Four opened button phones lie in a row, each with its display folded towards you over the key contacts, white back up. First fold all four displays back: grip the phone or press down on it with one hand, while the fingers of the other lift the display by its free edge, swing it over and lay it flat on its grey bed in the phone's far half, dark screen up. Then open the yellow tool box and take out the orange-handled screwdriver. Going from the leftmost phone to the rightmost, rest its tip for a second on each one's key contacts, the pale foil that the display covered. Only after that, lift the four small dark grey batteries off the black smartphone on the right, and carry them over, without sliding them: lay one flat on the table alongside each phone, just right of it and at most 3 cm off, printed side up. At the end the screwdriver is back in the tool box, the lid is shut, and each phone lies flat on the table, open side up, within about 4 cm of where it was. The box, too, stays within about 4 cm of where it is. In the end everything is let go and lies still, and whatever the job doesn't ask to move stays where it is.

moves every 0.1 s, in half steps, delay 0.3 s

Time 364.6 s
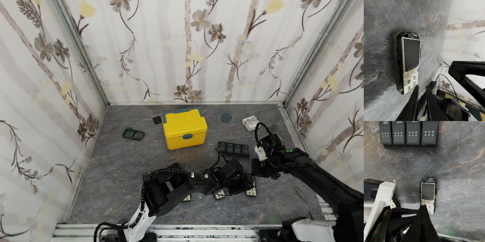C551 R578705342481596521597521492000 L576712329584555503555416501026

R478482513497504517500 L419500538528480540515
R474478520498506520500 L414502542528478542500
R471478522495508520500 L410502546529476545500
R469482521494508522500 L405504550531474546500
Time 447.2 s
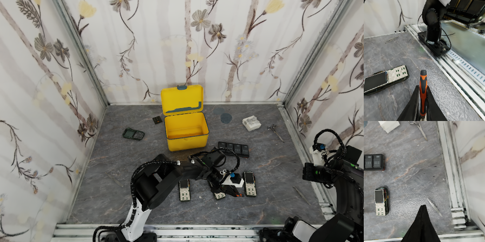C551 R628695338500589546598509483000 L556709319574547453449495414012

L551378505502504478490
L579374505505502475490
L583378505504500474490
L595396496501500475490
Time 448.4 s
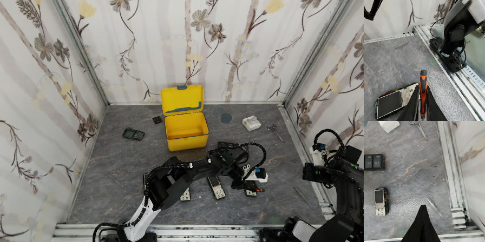C551 R628695338500589546598509483000 L577703322574554460457493410012

L554438495499504474490
L553440497499504474490
L550434495502506473490
L544428493503508472490
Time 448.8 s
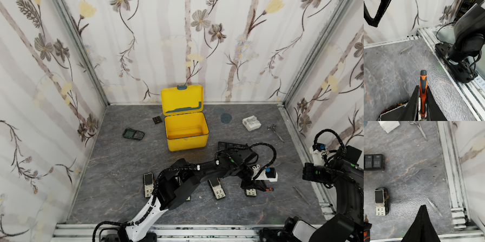C551 R628695338500589546598509483000 L586704323575554462459493409012

L539422493502508469490
L536424494502508469490
L534430494501510470490
L528440491500510472490
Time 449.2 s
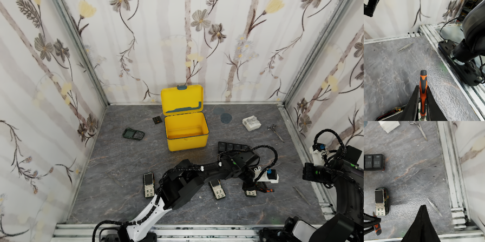C551 R628695338500589546598509483000 L588709323575555463461492408012

L528442489499510474490
L528436489499510474490
L525432489499510474490
L523430488500510477490
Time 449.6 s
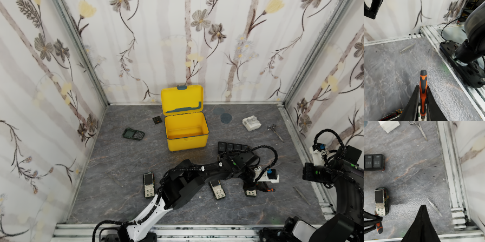C551 R628695338500589546598509483000 L589709324576554464461494408012

L523430488500510477490
L523430488500510477490
L524430487498510476490
L522432487500510477490
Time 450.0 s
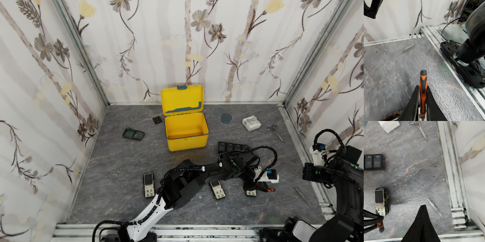C551 R628695338500589546598509483000 L590710324577554465461495408012

L519436488499510478490
L513446489500508484490
L510454494501506487490
L507466497501504491490
L501474498
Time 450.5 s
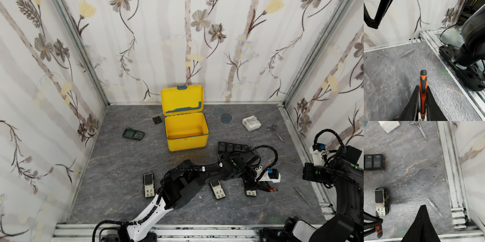C551 R628695338500589546598509483000 L592706323579549462459496409012

L500480500
L499486502
L499494502
hold
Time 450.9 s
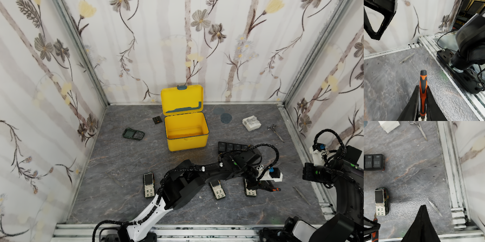C551 R628695338500589546598509483000 L593703322580545460456497410012

L499506502
L499506502
L499506502
L499506502
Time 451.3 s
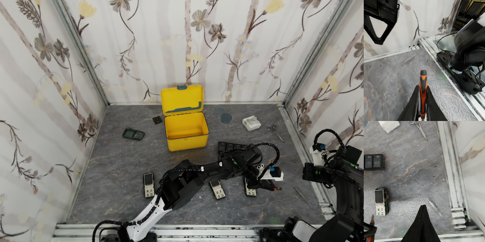C551 R628695338500589546598509483000 L593701322580544460456499410012

L499506502
L499506502
L499506502
L499506502
L499522502
L498532503
L498536503
L496544502
L496552502
L496560500
L495560501499498506490
L493566500498498508490
L493572500498498508490
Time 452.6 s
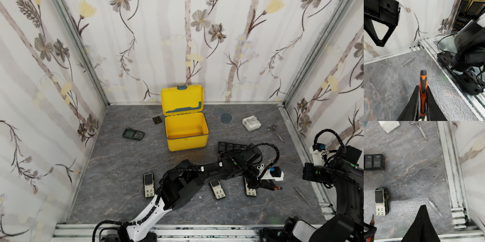C551 R628695338500589546598509483000 L593700322581543461456500410012

L493574500498498508490
L493578500497498510490
L493576500497498510490
L493572500497498510490
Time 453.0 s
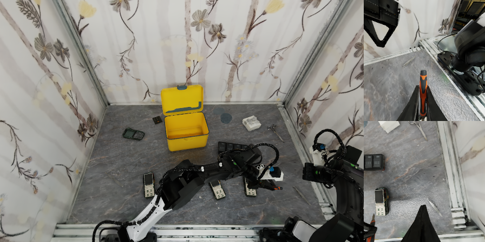C551 R628695338500589546598509483000 L594700322582543461456501410012

L493566500497498510490
L491564499498498508490
L491562499498498508490
L491562499498498508490
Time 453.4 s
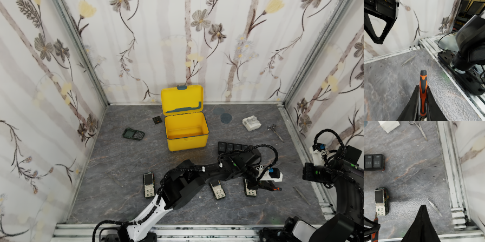C551 R628695338500589546598509483000 L594703322581543461456501410012

L493554500497498510490
L496534500499500506490
L499512502
L497512501
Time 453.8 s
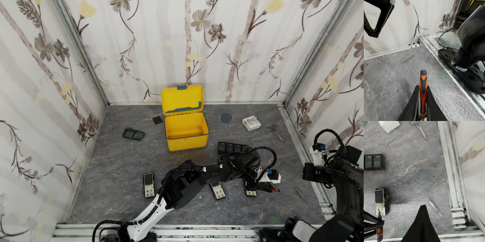C551 R628695338500589546598509483000 L593707322581544461456500410012

L499512502
L499512502
L499510502
L499510502
L497510501
L498510499
L497510498
L497510501
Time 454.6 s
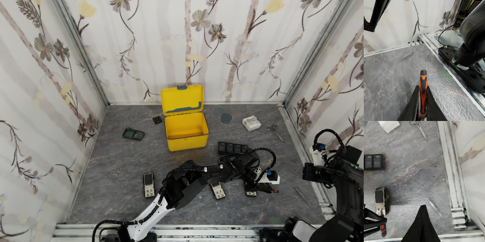C551 R628695338500589546598509483000 L593709322581544460456499410012

L497510501
L497510501
L497508501
L497508501
L498508499
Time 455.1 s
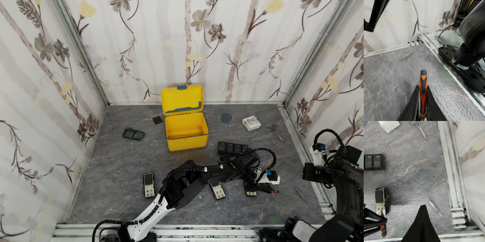C551 R628695338500589546598509483000 L593709322580544460456499410012

L497508498
L497506498
L497506498
L497508498
L497506501
L497506501
L498506499
L497506498
L497506498
L498506499
L498506499
L498506499
L497506501
L498506499
L498506499
L500502500
L502498501
L507490504
L514480508
L521468512
L524456514
L523440512501498494490
L520424510503500490490
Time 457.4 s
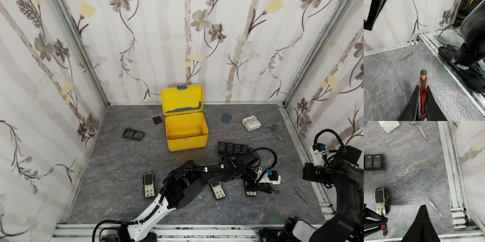C551 R628695338500589546598509483000 L593709322579546459456497410012

L517402510505500487490
L515382509506500485490
L488360516508498484490
L492358516511498478490
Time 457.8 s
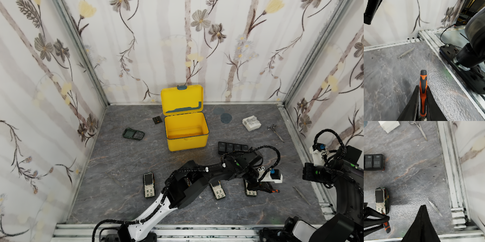C551 R628695338500589546598509483000 L594710323577550460458492410012

L498358515511500474490
L512356514514502469490
L518358509513504466490
L490340517514500469490
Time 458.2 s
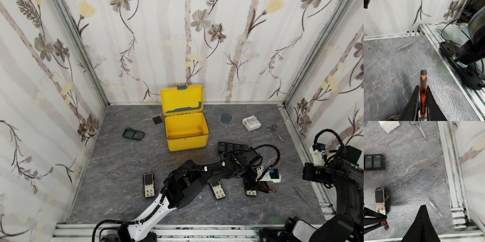C551 R628695338500589546598509483000 L591711323573556461461487409012

L492338516514500469490
L497346517514500469490
L484360523515498474490
L459382522513494482490
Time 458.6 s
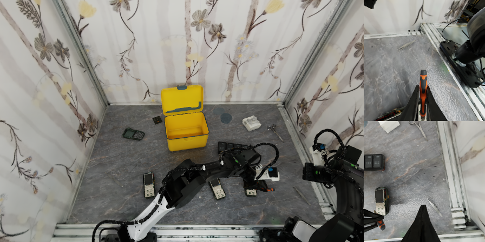C551 R628695338500589546598509483000 L589708324573556462463486408012

L434386528513490487490
L450382529515492483490
L453376535517492480490
L451382531517492482490
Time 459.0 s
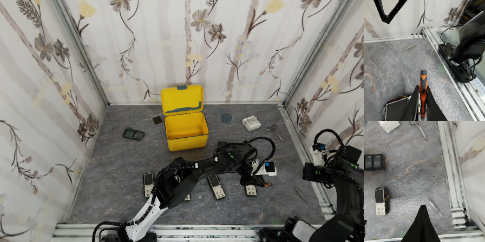C551 R628695338500589546598509483000 L583702327574557465466487407012

L435392531514490488490
L451396527515492486490
L451396531515492486490
L447400531517492487490
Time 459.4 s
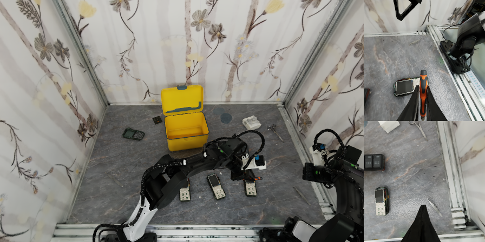C551 R628695338500589546598509483000 L572697332575560471473487404012

L433404534515490490490
L449406530517492487490
L448408532517492487490
L446414533516492489490
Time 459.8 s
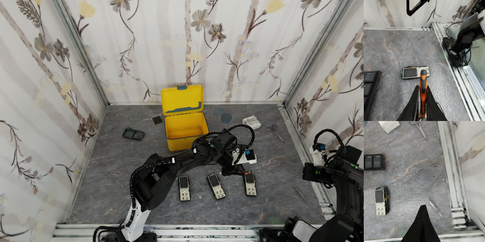C551 R628695338500589546598509483000 L562693337574563477481487403012

L435416535517492491490
L450416533516494489490
L450416533518494490490
L447420531518494490490
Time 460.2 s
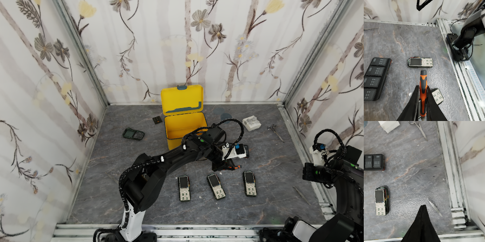C551 R628695338500589546598509483000 L552691342573567483488488401012

L435420538519490492490
L450420533518492490490
L450420533520492491490
L448424532519494492490
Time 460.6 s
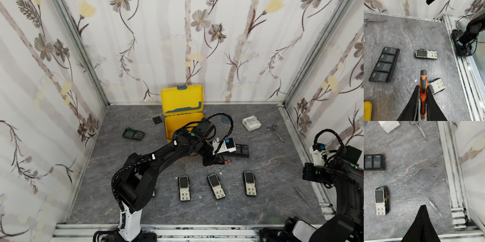C551 R628695338500589546598509483000 L541690348570570488495488401012

L437422539517492494490
L452422534520494491490
L451416539521494492490
L452410541524494491490
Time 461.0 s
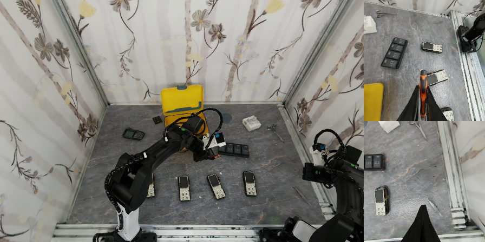C551 R628695338500589546598509483000 L531689353568573493502488401012

L442406550526492492490
L457408544527492490490
L465410554525496489490
L473412565525498489490
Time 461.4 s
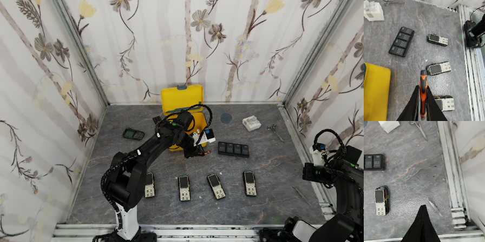C551 R628695338500589546598509483000 L521689359564577496509487401012

L472414581525500489490
L480436565520500491490
L485454563514502492490
L497456568512506491490
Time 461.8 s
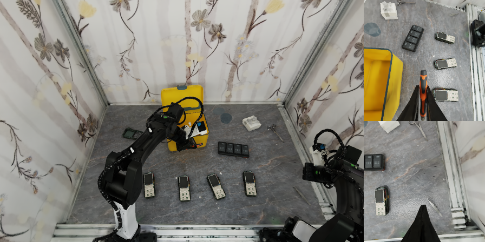C551 R628695338500589546598509483000 L513684367563578503515492401012

L501446584516506489490
L500446566515504486490
L499446548513504487490
L504442540513506487490
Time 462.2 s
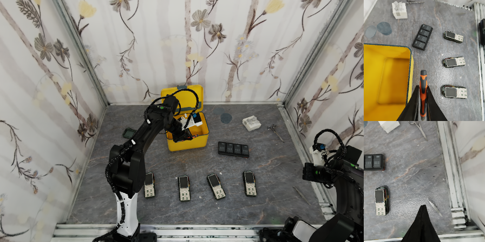C551 R628695338500589546598509483000 L509685378562579504516493402012

L510436546514506485490
L509442540514506485490
L509444528512506484490
L510444522512506484490
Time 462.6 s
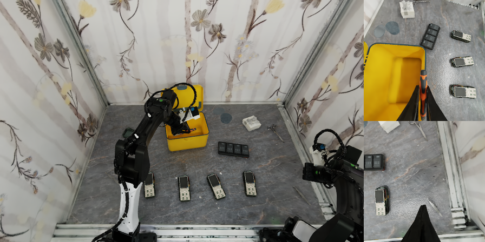C551 R628695338500589546598509483000 L507685387561579505517494402012

L511440521512506484490
L513440522512504484490
L510442522512504484490
L511444521512504484490
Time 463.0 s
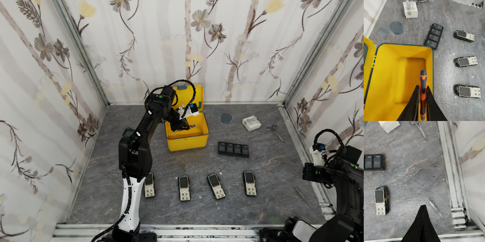C551 R628695338500589546598509483000 L506686392560580505516494401012

L510444518512504484490
L512444512512504484490
L512442507512504484490
L515440506515504483490
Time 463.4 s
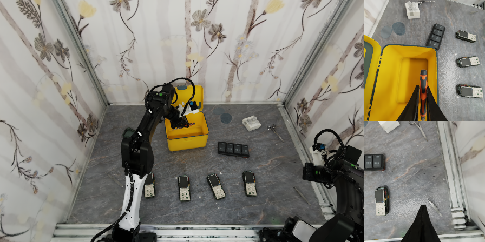C551 R628695338500589546598509483000 L506685395560580505516494401012

L514440508515504483490
L515442509515504483490
L515442509515504483490
L514446508514504485490
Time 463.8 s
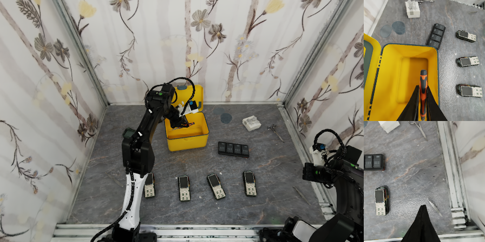C551 R628695338500589546598509483000 L505686395560580504516493402012

L510458506512504488490
L507468504510502492490
L503478502508500495490
L500482500505500499490
